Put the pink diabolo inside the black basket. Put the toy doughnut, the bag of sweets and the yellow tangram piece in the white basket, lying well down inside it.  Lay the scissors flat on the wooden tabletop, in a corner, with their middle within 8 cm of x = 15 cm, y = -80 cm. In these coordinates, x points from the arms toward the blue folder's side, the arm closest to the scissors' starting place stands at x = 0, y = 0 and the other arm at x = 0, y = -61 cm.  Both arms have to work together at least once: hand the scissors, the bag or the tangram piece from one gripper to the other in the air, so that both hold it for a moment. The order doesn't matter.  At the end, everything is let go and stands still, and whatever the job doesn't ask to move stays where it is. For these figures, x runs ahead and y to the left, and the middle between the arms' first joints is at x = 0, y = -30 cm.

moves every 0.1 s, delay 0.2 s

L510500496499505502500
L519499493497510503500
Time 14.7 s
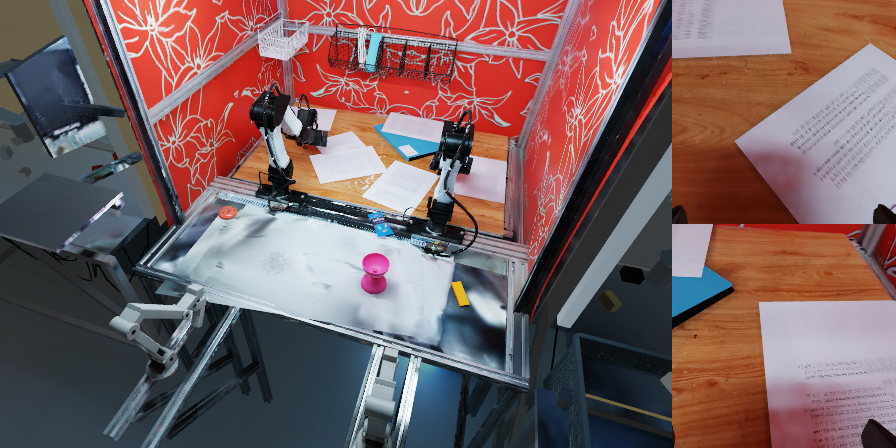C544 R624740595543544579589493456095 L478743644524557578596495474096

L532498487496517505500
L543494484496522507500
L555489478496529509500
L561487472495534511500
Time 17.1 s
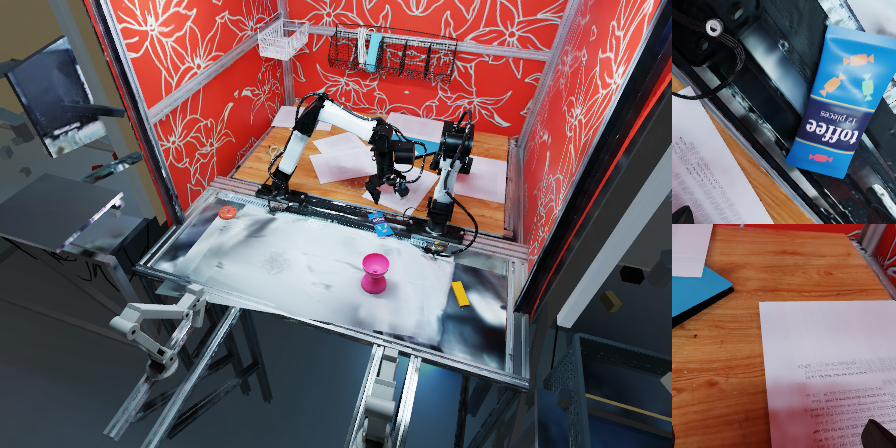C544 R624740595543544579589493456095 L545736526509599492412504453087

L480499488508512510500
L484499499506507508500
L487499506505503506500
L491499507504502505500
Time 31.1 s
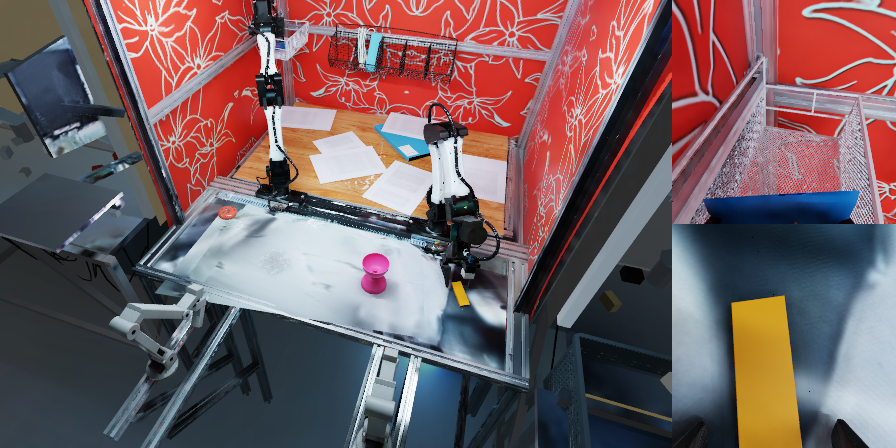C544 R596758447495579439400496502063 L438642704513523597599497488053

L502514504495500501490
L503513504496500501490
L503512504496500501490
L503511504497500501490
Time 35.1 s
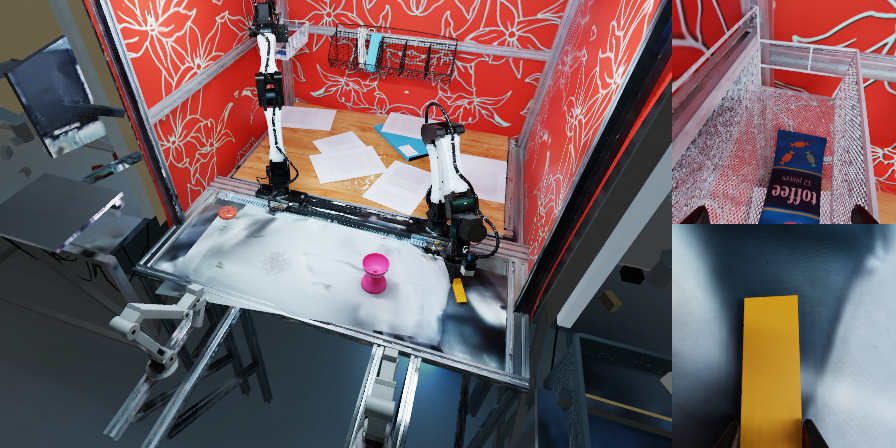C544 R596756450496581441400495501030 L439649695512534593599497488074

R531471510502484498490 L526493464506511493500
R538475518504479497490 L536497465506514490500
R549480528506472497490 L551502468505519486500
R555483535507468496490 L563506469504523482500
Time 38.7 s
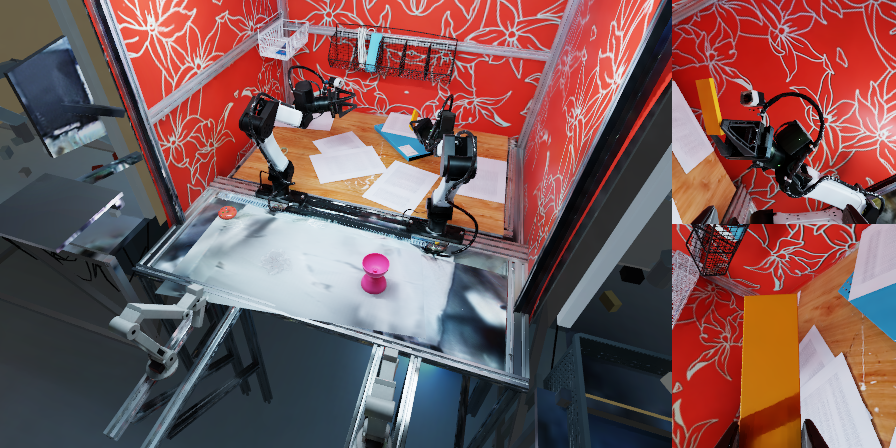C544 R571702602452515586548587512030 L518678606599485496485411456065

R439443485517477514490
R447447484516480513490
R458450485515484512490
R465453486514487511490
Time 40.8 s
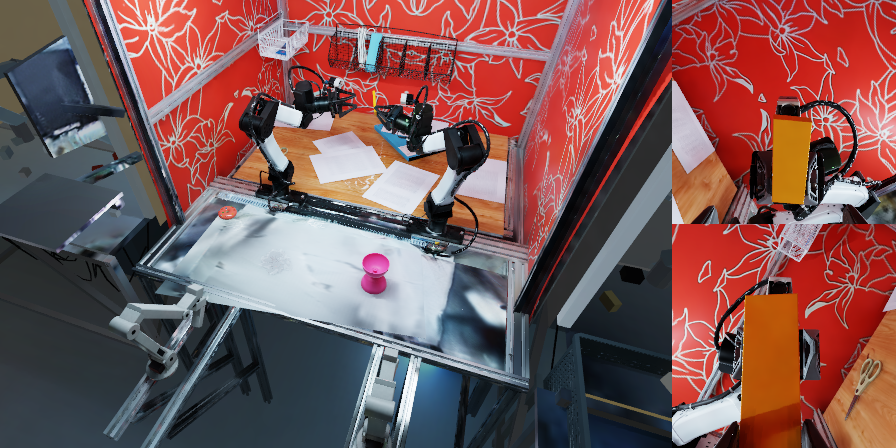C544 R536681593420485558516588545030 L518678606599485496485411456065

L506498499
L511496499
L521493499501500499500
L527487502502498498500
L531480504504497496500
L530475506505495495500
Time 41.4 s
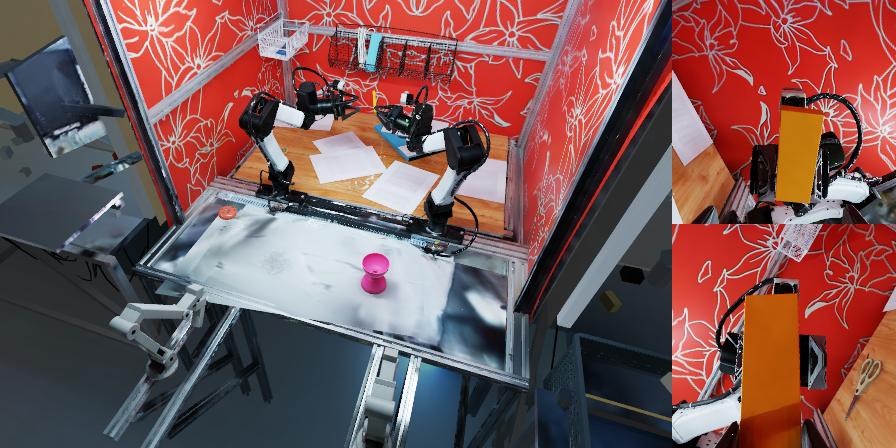C544 R536681593420485558516588545030 L523681603599487493485410459065

L526476508505494495500
L522478508505494496500
L516480508504495496500
L511482508504495497500
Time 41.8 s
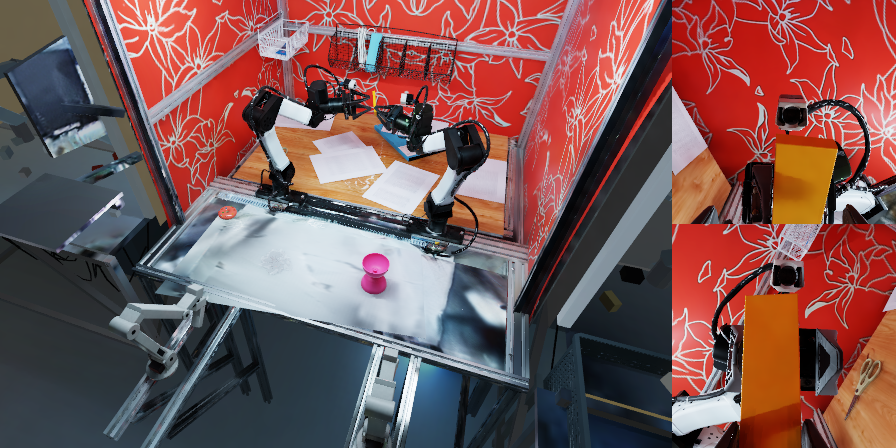C544 R536681593420485558516588545030 L532679602599487492484411458065

L506483507503496497500
L503483506503497497500
L502483505504497496500
L501483504504498496500
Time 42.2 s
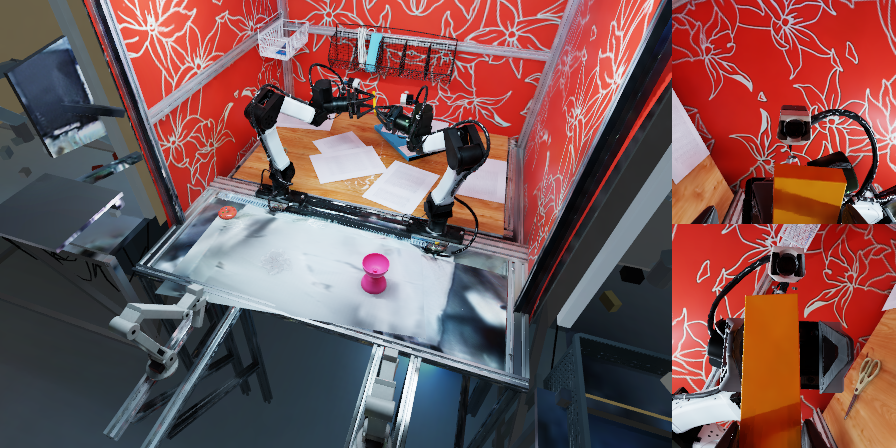C544 R536682593420485558516588544030 L536678603599487494486411457065

L501483504504498496500
L501483503504498496500
L501485503503498496500
L500490501502499497500
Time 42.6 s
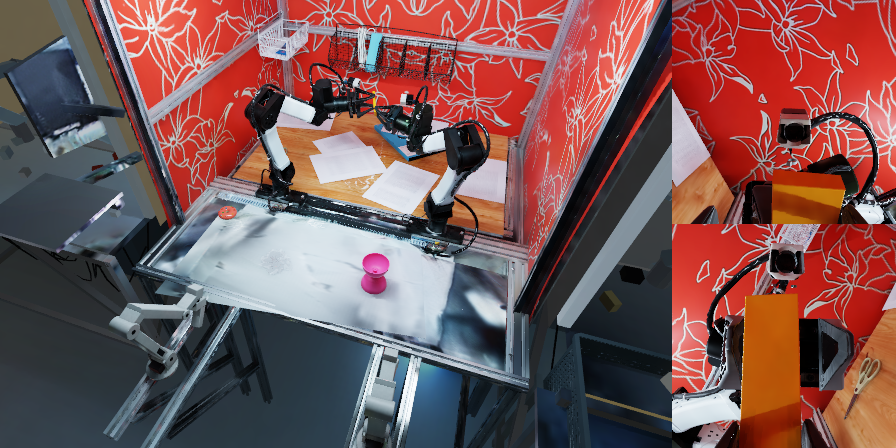C544 R536682593420485558516588544030 L536677604599487495486411456065

L500494500
L500496500
L500497499
L500498500
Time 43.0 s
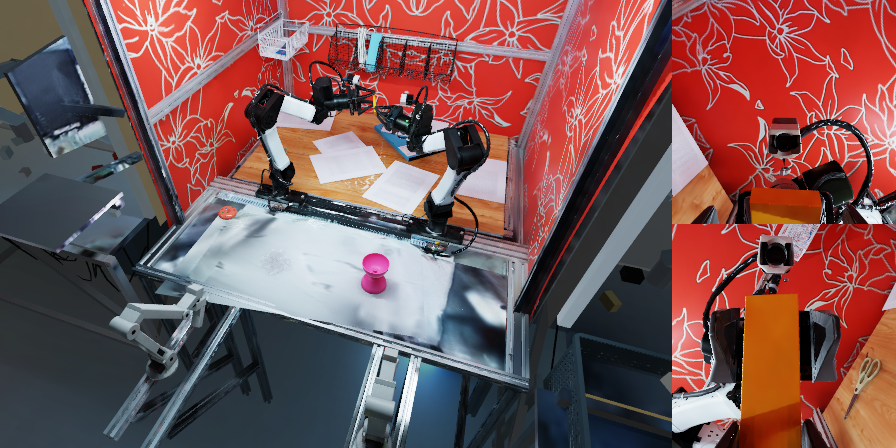C544 R536682593420485558516588544030 L536675605599485496484412455065

L500499499
hold
L500500500500500500460
L500500500500500501460
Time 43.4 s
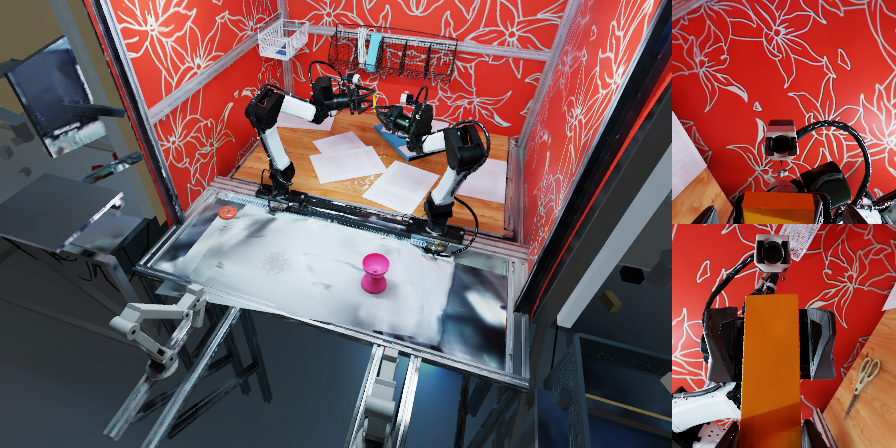C544 R536682593420485558516588545030 L536674605599484496484413454065

L500500500499500501460
L499500500500500500471
L499500500500500501472
L499500500500500501472
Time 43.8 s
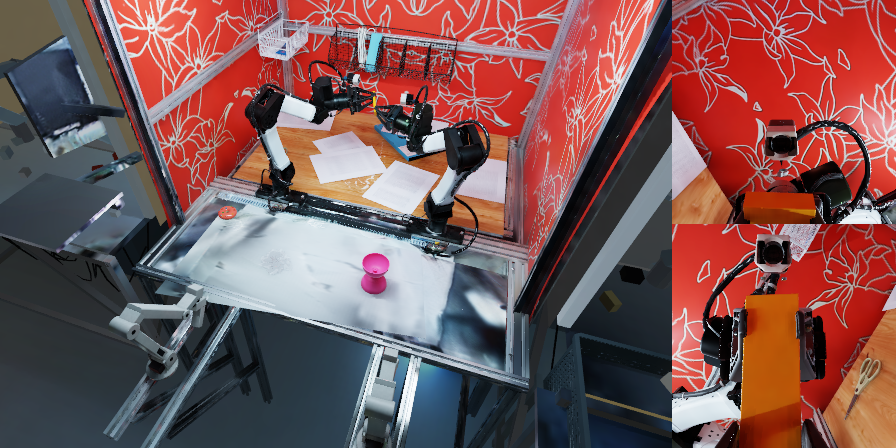C544 R536682593420485558516588545030 L536674605599484496484413454029

hold
hold
hold
hold
hold
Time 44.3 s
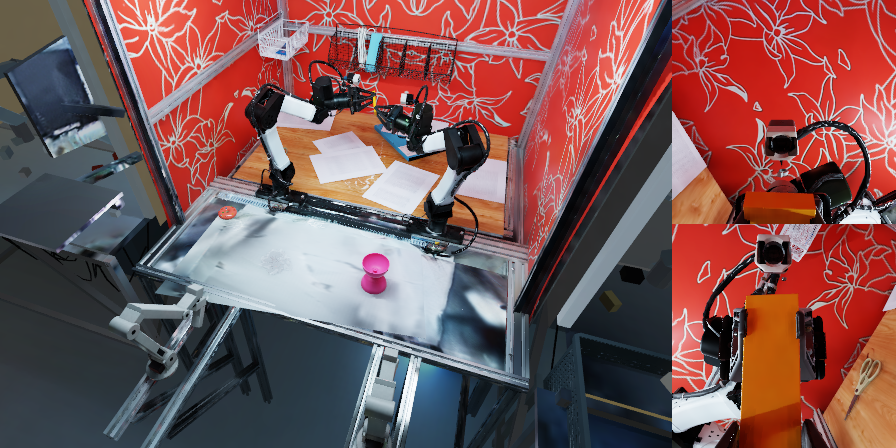C544 R536681593420485558516588545030 L537674605599484496484413454029

R500501499500500500526
R500501499500500500526
R500501500500500500523
hold
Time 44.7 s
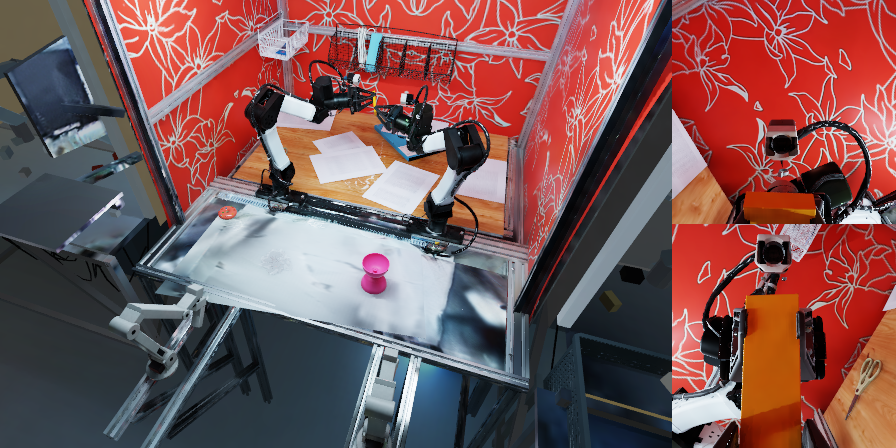C544 R536681593420485558516588544042 L537674605599485496484412454029

L500498498
L500498498
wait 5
R504502497 L497499500
R508502494 L494500501
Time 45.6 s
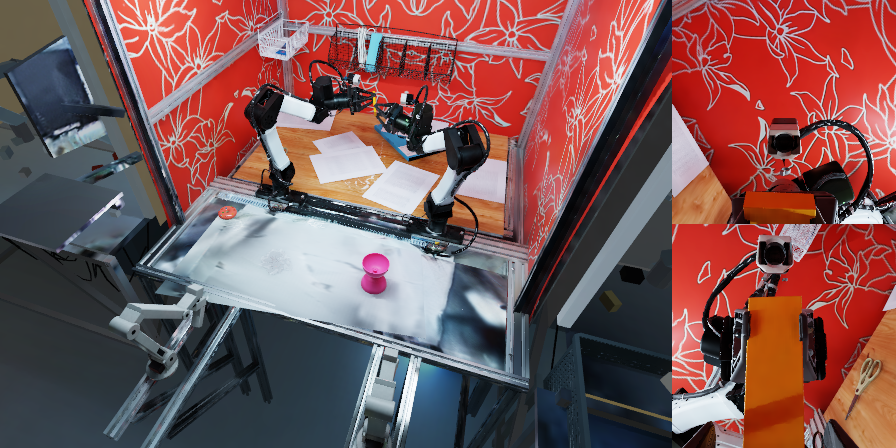C544 R536681593420485558516588544054 L536674605599485496485412454029

R514503492502501499500 L489498509502496500490
R519503489503502498500 L485496518504493501490
R527502490506506495500 L478492534507486504490
R531501491509508492500 L474490545509482506490
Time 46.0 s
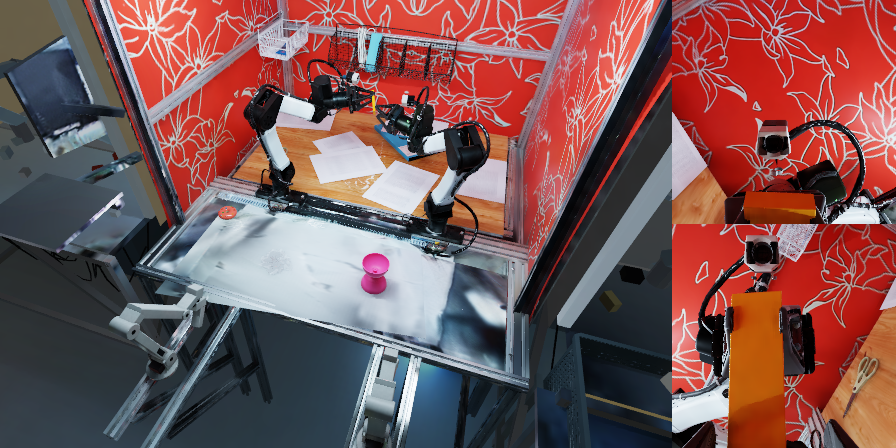C544 R538683592421486559517588544054 L535672605599483496484414452029

R537504496512513488509 L468482558513476509490
R541508500513516484509 L464478566516472511490
R544511505514521480512 L458478571516468513490
R547511508516524476507 L453481573515466515490
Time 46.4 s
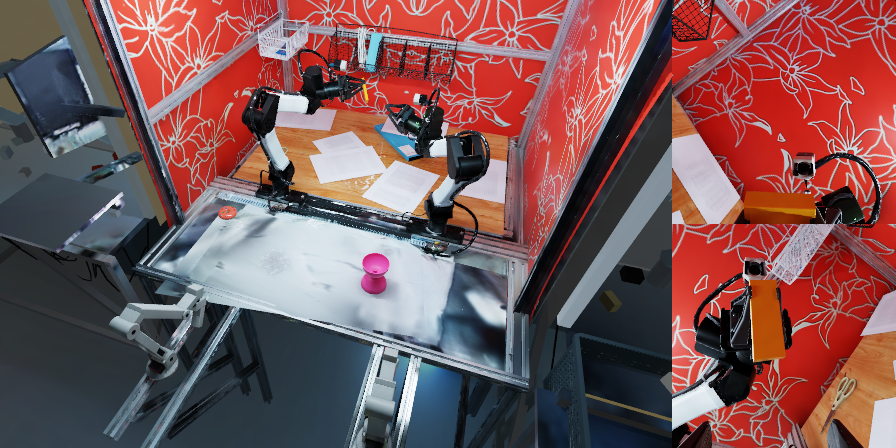C544 R549681591427483566528581551060 L525665619598485514496421438029

R549511509517527473511 L447484572513465517490
R552512511517530472507 L443486571512465518490
R554512509516531470511 L439489569510465519490
R555510507515532469507 L436494567507465520490
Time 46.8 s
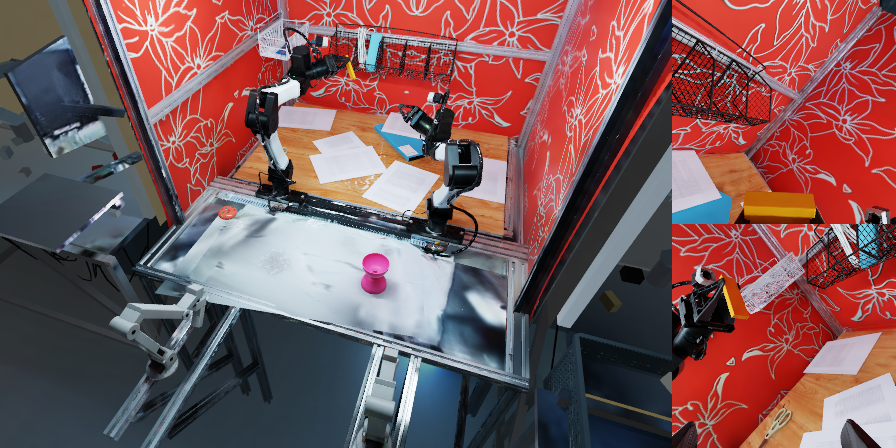C544 R564681594442484580557562554074 L509651639589487543527438426029

R554508504514531469510 L431496562505465521490
R552507501512530470506 L427493557505465521490
R546507500510527473508 L422492551504465522490
R540505498509524476505 L419491547503466522490
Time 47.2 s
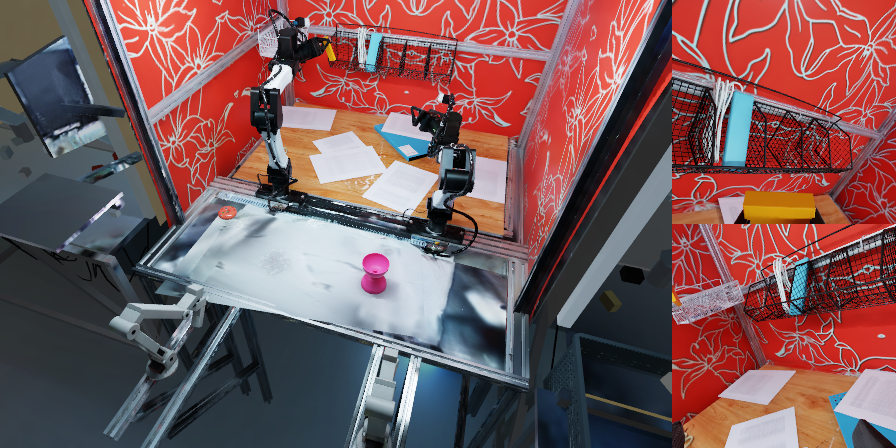C544 R581683596464484592586533540087 L488641657571491570561456433029

R532502497508519480505 L417493541501466522490
R527499496507516483500 L416493537500467521490
R518498496506511489500 L423498536498470519490
R511498496504507493500 L430500536497473517490
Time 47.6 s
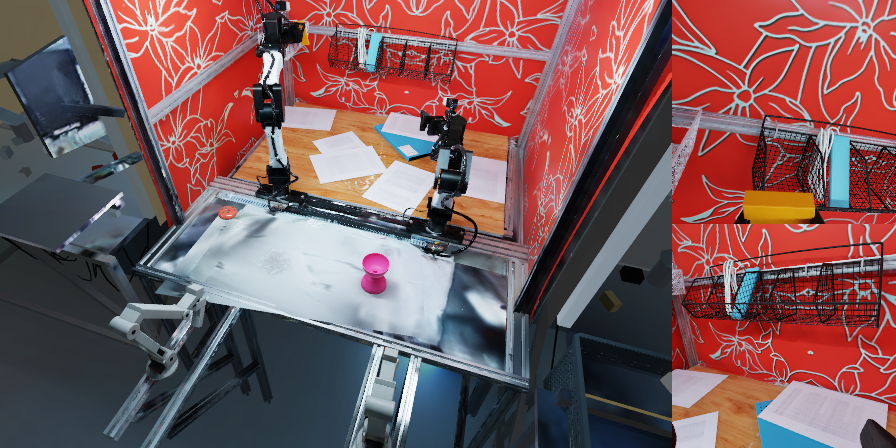C544 R592685597481483597597509521094 L463630669544493590587478456029

R506500497502504497500 L446506541496479513490
R505500498501503499500 L457511545495483510490
R504501498 L473517551494489507490
R504501497 L483520554493492504490
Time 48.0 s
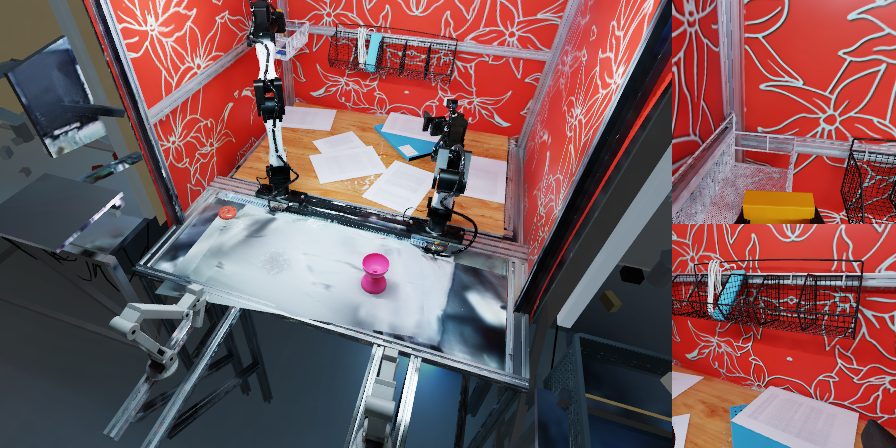C544 R595684596485481597599501515095 L443624679521494598598495479029

R503501497 L491525550491495502490
R502499498 L495529545489496501490
R500498499 L498535535486498500490
L500539529484498501490
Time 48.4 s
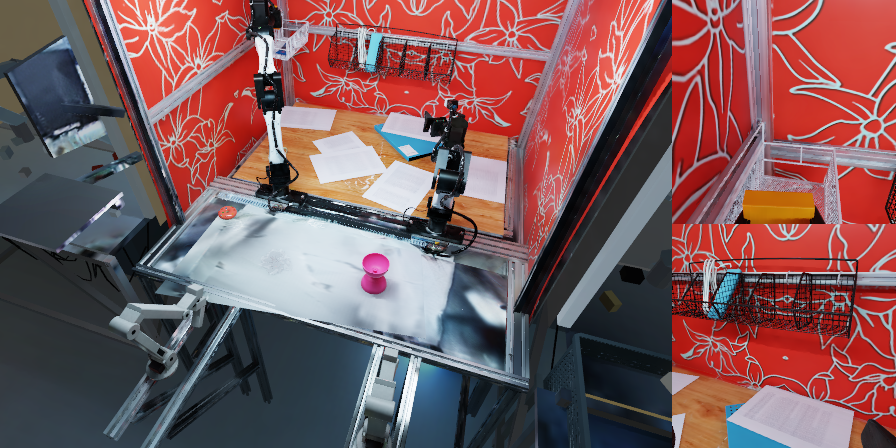C544 R596685596487481597599501513095 L438625693514497599599500486029

L500546522481498501490
L499551518479498501490
L500553515479499501490
L499552514479499501490
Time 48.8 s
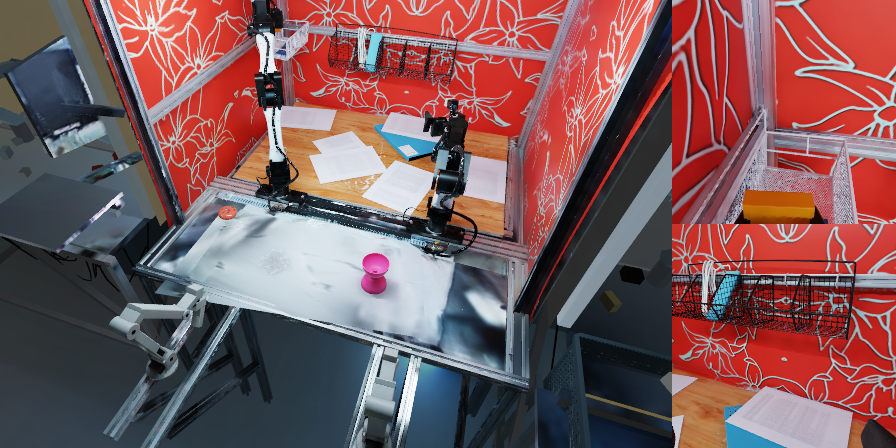C544 R596684596488481597599500513095 L438630700513506599599500487029

L500548512482499501490
L500543510484499500490
L501539508486499500490
L501533509488499500490
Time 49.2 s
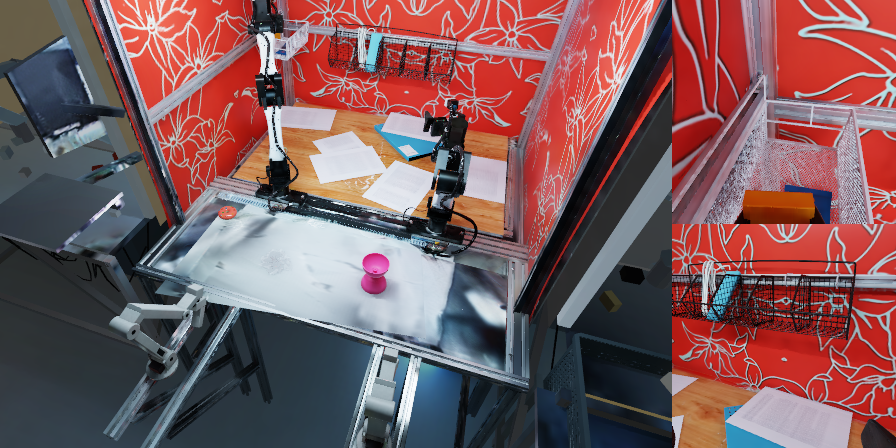C544 R596684596488481597599500513095 L438639702513520597599500487029

L500528509490499500490
L500524508492499500490
L500523507493499499490
L500522507493499499490
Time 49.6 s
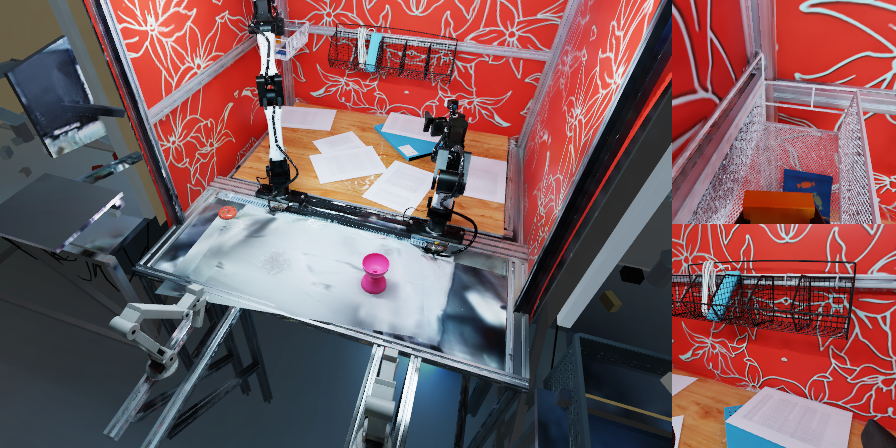C544 R596684596488481597599500513095 L438642702513525596599499487029

L500521507494499499490
L500521507494499499490
L500518507495500499490
L500515506496500499490
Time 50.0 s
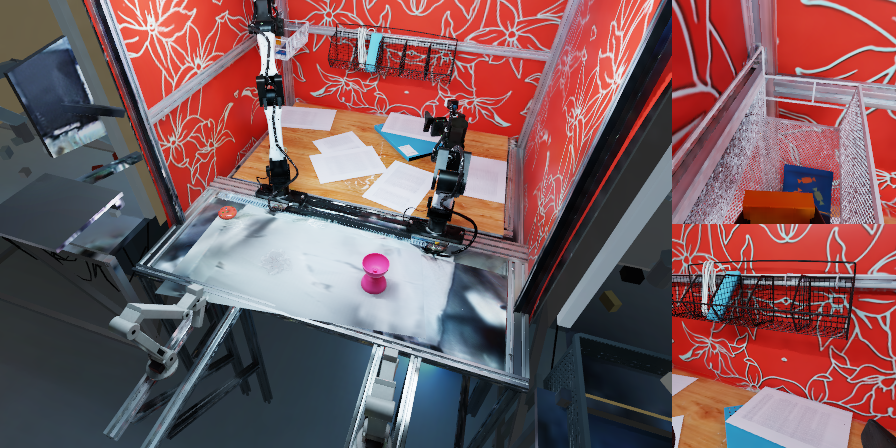C544 R596684596488481597599500513095 L438644702512527596599499488029

L500511505497500499490
L500507502
L500502500
hold
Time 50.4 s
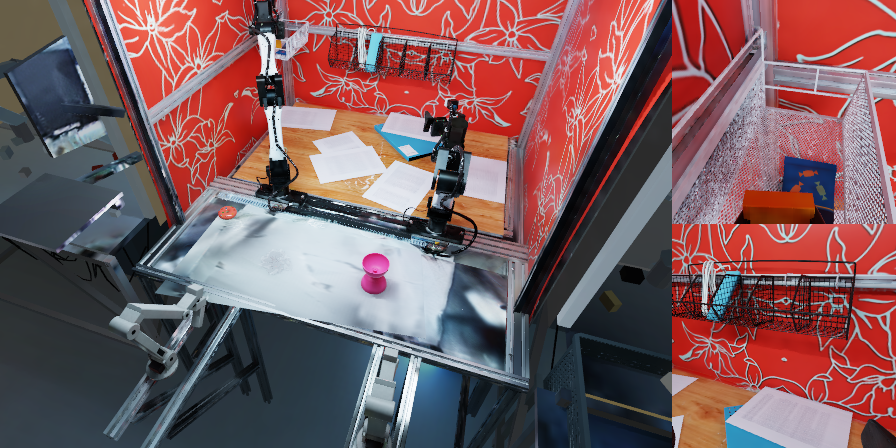C544 R596684596488481597599500513095 L438647704512530595599498488029

L500496498
L500496498
L500496498
L500496498
L501496498
L501496498
L500496498
L500496498
L500497498501500500522
L500497498501500500522
L500497498501500500519
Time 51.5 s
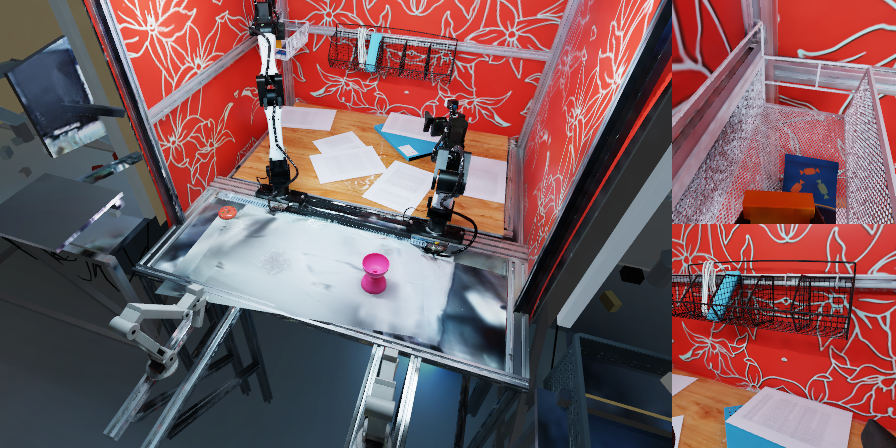C544 R596684596488481597599500513095 L438648704512531594599498488029

L500498498
L500498499
L500498499
L500497499
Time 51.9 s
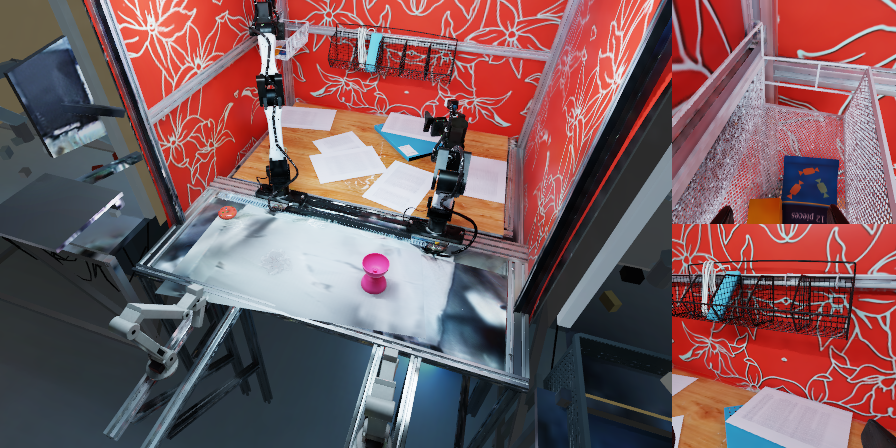C544 R596684596488481597599500513095 L438648704512531594599498488049

L500498500
L500498500
L500498499
L500498500
L500498500
L500498500
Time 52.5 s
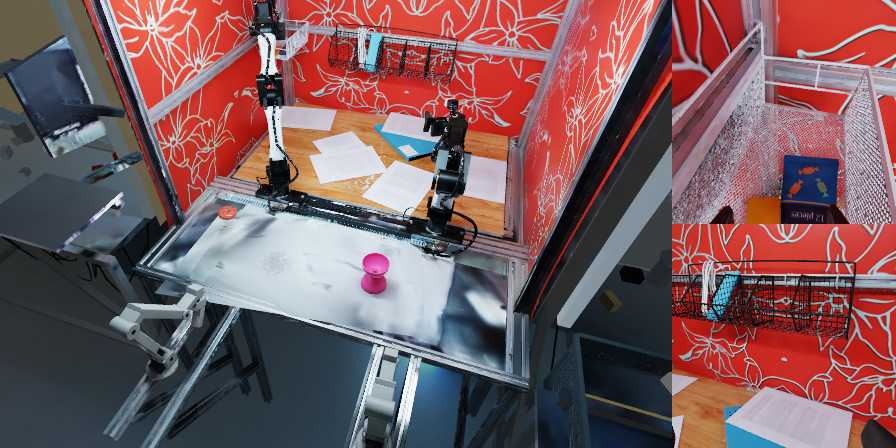C544 R596684596488481597599500513095 L438648704512531594599498488049

L500498500
hold
L500498500
L500498500
L500498500
L500498500
L499497495
L499496491
L498495482
L496493476
L494492467
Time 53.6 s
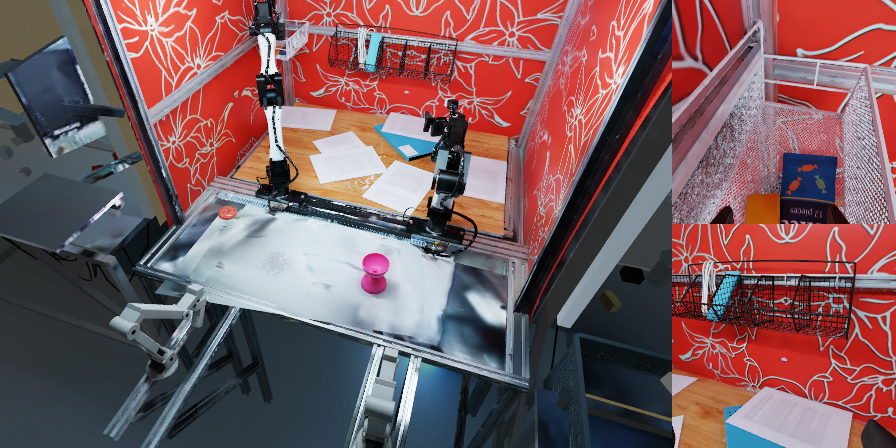C544 R596684596488481597599500513095 L438648703512531594599498488049

L492491461502499500500
L484494454501496500500
L478496449500495499500
L471502444498492498500
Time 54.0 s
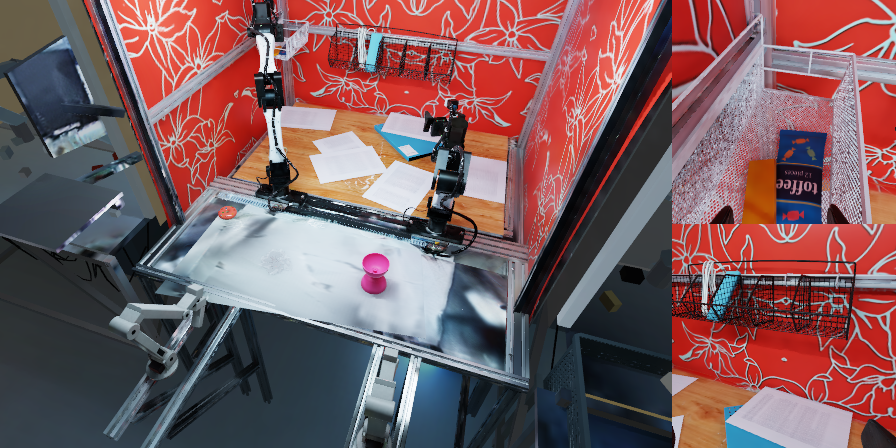C544 R596684596488481597599500513095 L437646689511531594599497490049

L465508441496490497500
L461517438493487496507
L458525435490485494507
L457535432487482492508
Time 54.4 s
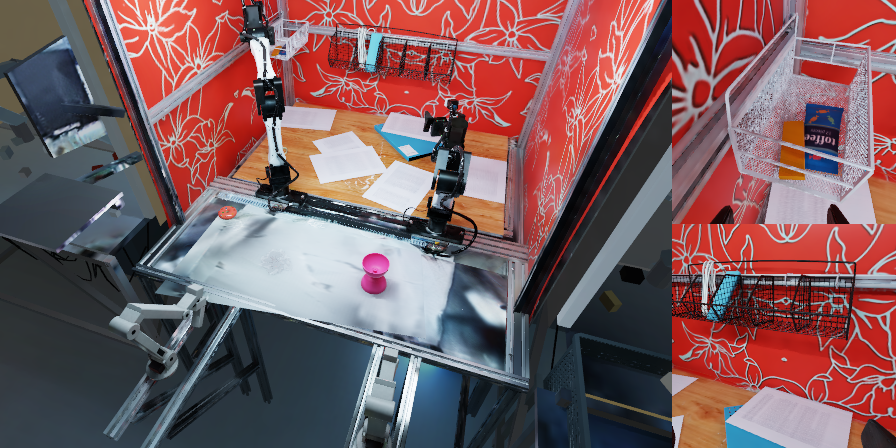C544 R596684596488481597599500513095 L426642668500530595600497501052

L457542431485480490505
L460548429483478488507
L463552427483476486500
L467556425483474485506
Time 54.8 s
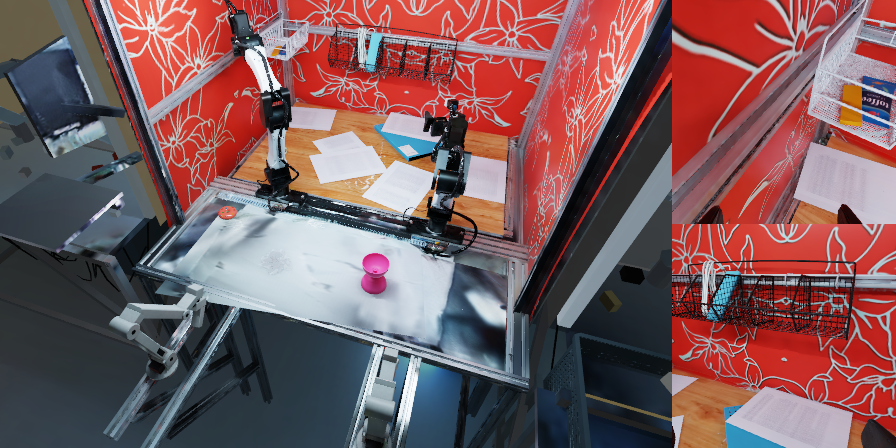C544 R596684596488481597599500513095 L413645647482535592598494521061

L470558423483472484500
L473560421483469483505
L474561421483466482500
L477565421482464480505
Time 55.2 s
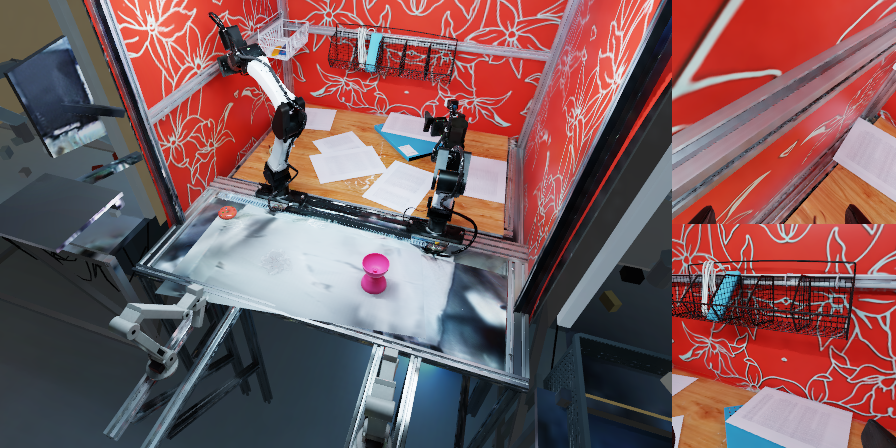C544 R596684596488481597599500513095 L402654621460546579586489550068

L480566420483462479500
L483570420484461476506
L487572420485461474500
L492575423487462472506
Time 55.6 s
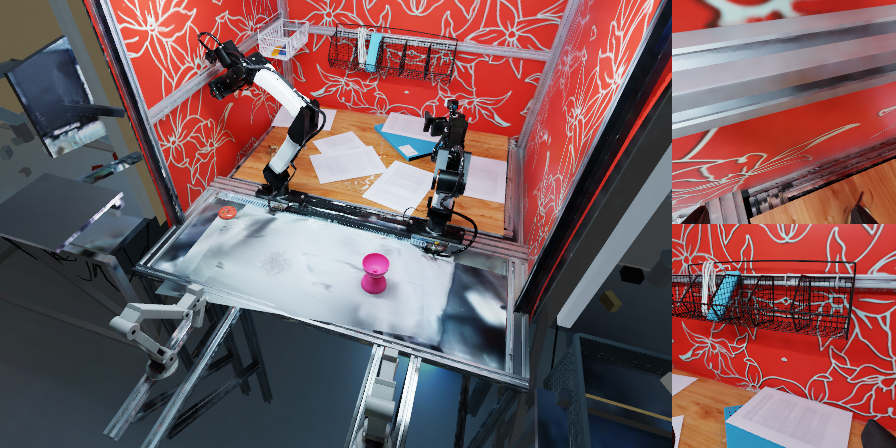C544 R596684596488481597599500513095 L394667595440560552558488581074

L495576426489463471500
L501580431491465468506
L504582434494467467500
L509585438497469465506
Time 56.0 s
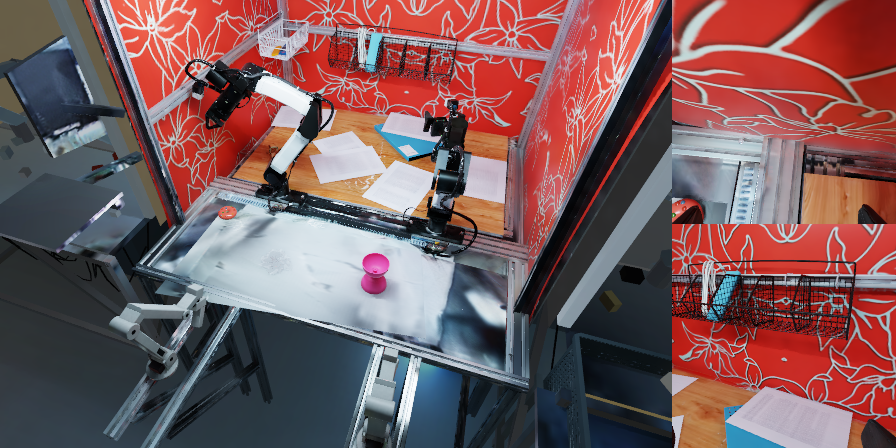C544 R596684596488481597599500513095 L390685571438576518516490598081

L515587441500471464500
L520581449503474467506
L522576455504477469500
L525565464505481474505
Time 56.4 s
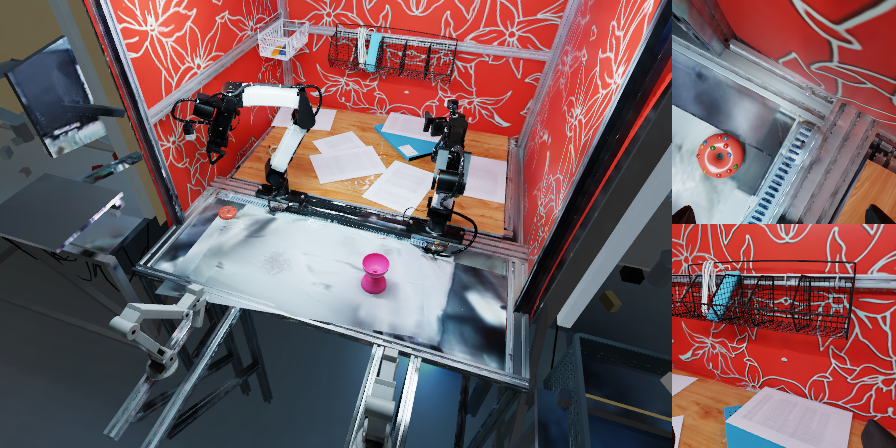C544 R596684596488481597599500513095 L390708550462593499479493598089

L526558471505484476500
L528549479505487479500
L528542484505489481500
L525530493505493484500
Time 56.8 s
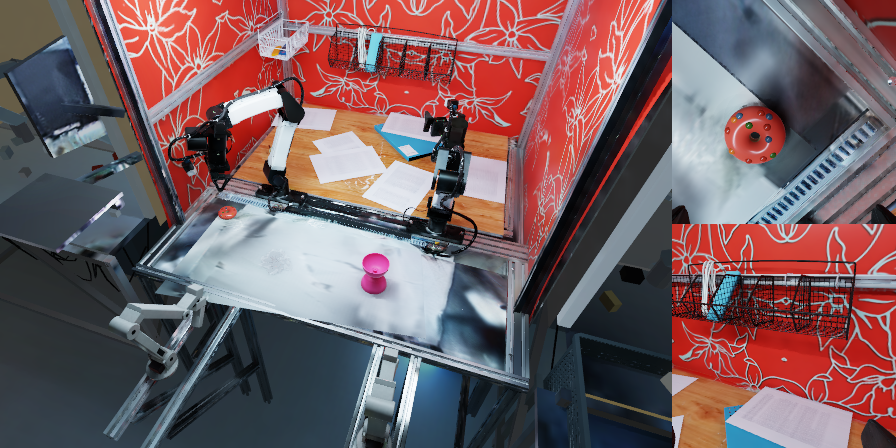C544 R596684596488481597599500513095 L394726538484599497457496590094

L522522499504496487500
L519516505504499489500
L520515506505499489500
L521515507505499489500
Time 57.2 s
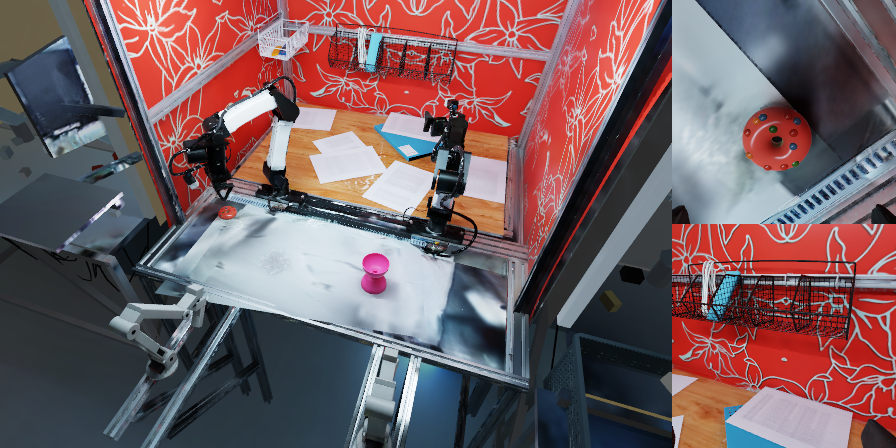C544 R596684596488481597599500513095 L395731533489599497451498587094

L521515507505499489500
L519513507505499489500
L514508506503500492500
L509503504502500495500
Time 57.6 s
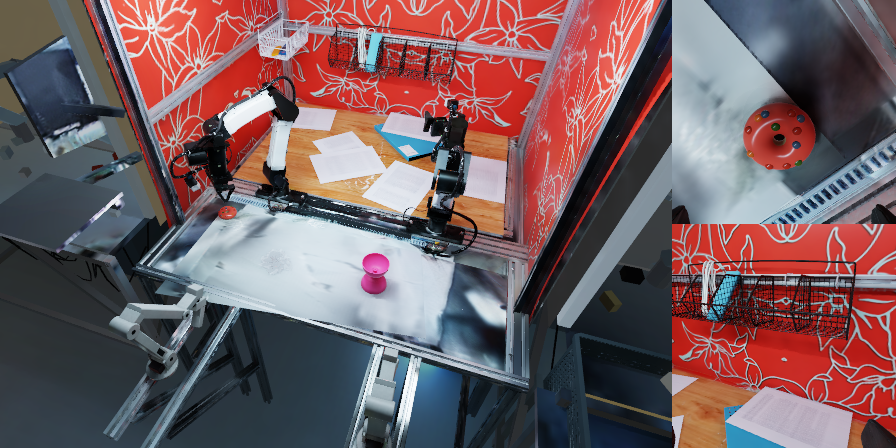C544 R596684596488481597599500513095 L397733534493600498450498587094

L505501502
L502500501
hold
hold
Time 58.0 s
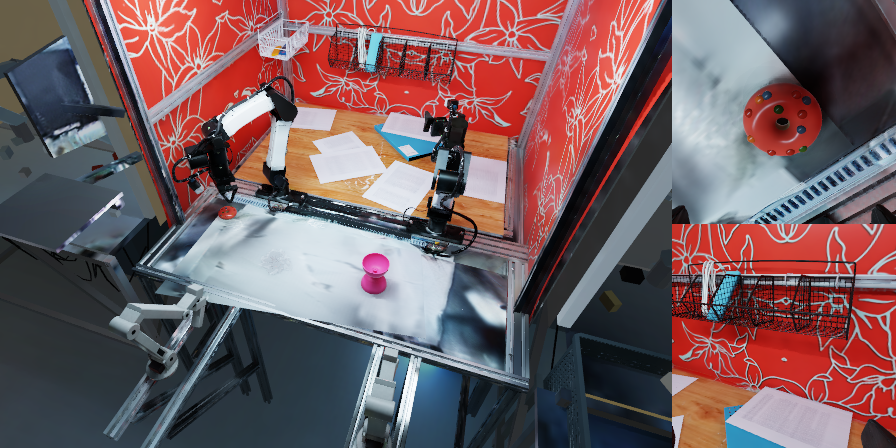C544 R596684596488481597599500513095 L400735535498600500450499586094

hold
L498506499
L496512498
L493523497
L489530495
L486535494498501503500
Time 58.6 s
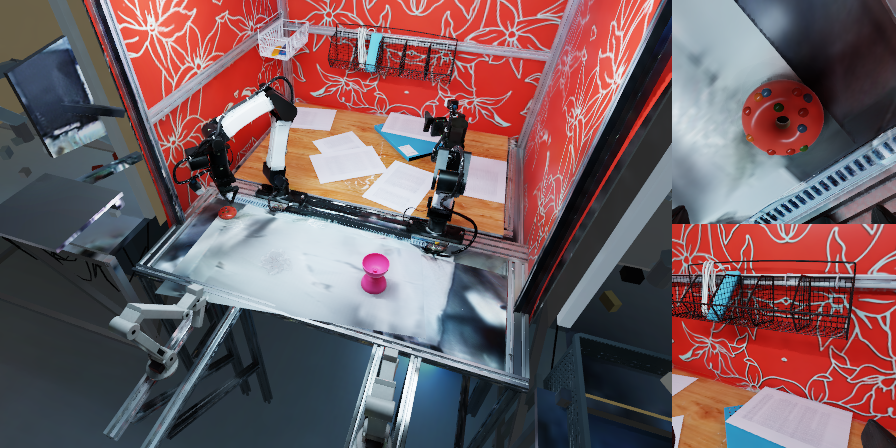C544 R596684596488481597599500513095 L401737535500600501450499586094

L484535493498501504500
L484531493497501505500
L485528493497500505500
L486522494497500506500
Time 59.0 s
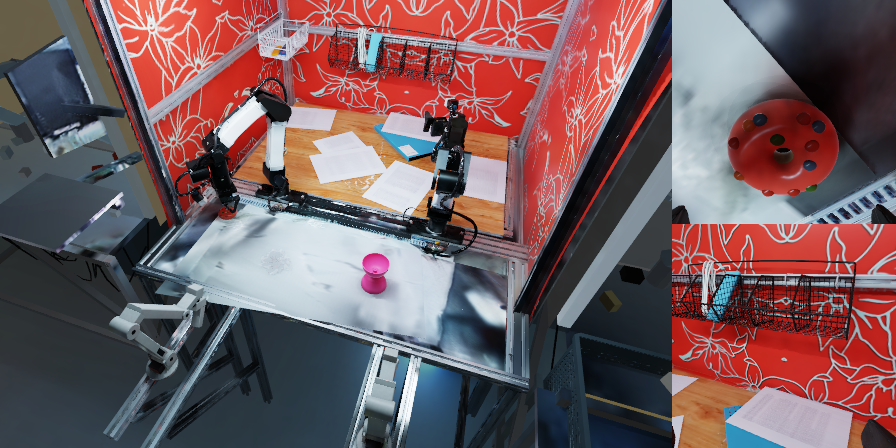C544 R596684596488481597599500513095 L400750535503600503450499586094

L488519494497500505500
L489513495498501505500
L490509496498501504500
L492505497498501503500
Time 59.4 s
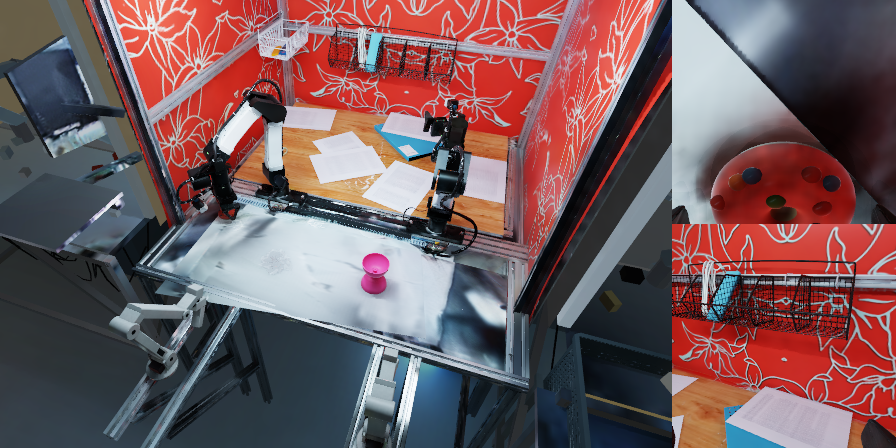C544 R596684596488481597599500513095 L399756534501600502450499586094

L493503498499500503500
L495502499
L496502500
L496501500
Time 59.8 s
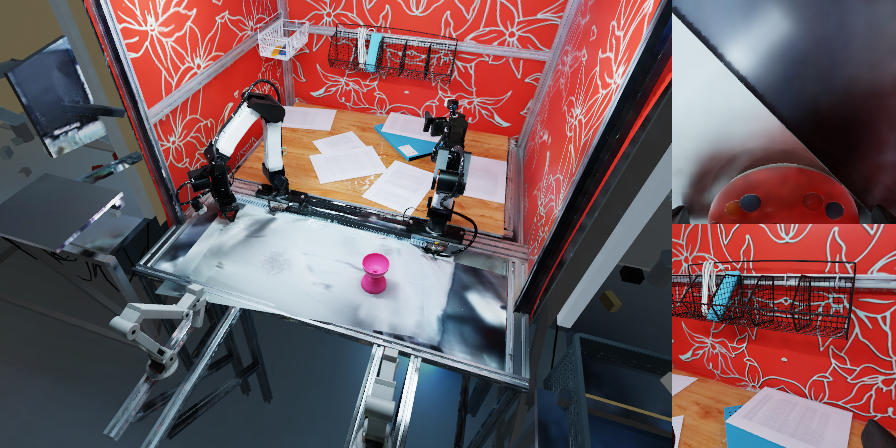C544 R596684596488481597599500513095 L398757533499600501450499587094

L496501500
L496501500
L497501500
hold
